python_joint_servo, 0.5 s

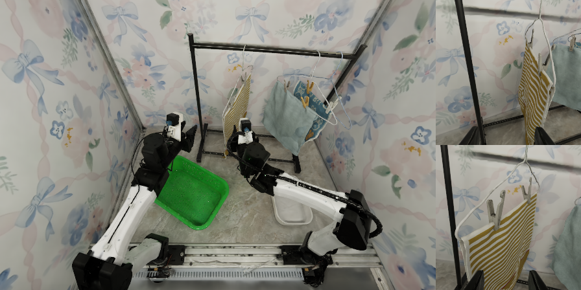R joints 53 89 72 24 49 -10, 376 -20 389, 100 7 6, 6 -99 9, 38. L joints -15 62 60 3 11 -1, 363 178 408, 90 -43 1, -43 -90 1, 45. Camera -119 76 893, 63 -1 -78, 0 -100 1
right.servo_j([0.922, 1.559, 1.251, 0.418, 0.852, -0.174])
right.gripper.move(0.038)
left.servo_j([-0.255, 1.077, 1.040, 0.053, 0.186, -0.011])
left.gripper.move(0.045)

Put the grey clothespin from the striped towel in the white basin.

right.servo_j([0.731, 1.498, 1.224, 0.386, 0.398, -0.114])
right.gripper.move(0.037)
left.servo_j([-0.539, 1.191, 1.051, 0.160, -0.182, -0.013])
